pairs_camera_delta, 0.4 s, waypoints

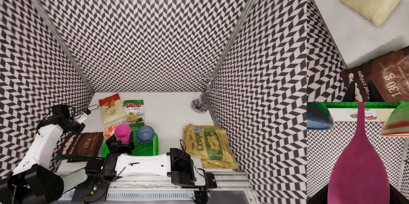R -159 172 574, 2 -60 80, -100 2 3, 79. L -468 157 695, -17 25 95, 82 57 -1, 20. Camera 793, -1 -64 -77

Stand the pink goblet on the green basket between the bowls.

R: position x=+1 y=+13 z=+11 rotation rx=+0.0 ry=+0.9 rz=-1.3 grip=-5 | L: position x=+0 y=+0 z=+0 rotation rx=-0.1 ry=+0.0 rz=-0.1 grip=+1
